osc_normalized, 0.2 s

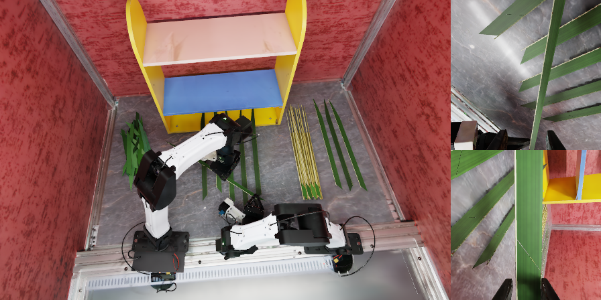R 138 -33 76, 93 -23 -30, 26 -18 95, 21. L 211 70 131, -19 -1 -98, 86 -48 -16, 31. Camera -150 47 968, 48 3 -88, 1 -100 -2

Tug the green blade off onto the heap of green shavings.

[0.020, 0.019, 0.014, -0.047, -0.039, 0.039, 1.00, 0.001, -0.040, -0.003, 0.000, 0.003, 0.014, 0.31]
